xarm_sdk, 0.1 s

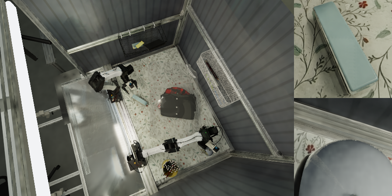R 529 -453 107, 11 -67 -73, -96 -27 10, 50. L 150 226 96, 17 -75 -64, -98 -22 0, 89. Camera 103 -252 1375, 11 27 -96, 93 -37 0
right.set_servo_cartesian([529.3, -453.0, 107.3, 172.0, -42.3, -68.8])
right.set_gripper_position(453)
left.set_servo_cartesian([149.6, 226.4, 95.6, 179.9, -50.1, -77.2])
left.set_gripper_position(797)

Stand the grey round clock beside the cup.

right.set_servo_cartesian([517.4, -461.5, 83.1, 164.4, -40.9, -64.8])
right.set_gripper_position(77)
left.set_servo_cartesian([149.5, 226.2, 95.6, 179.9, -50.1, -77.2])
left.set_gripper_position(802)
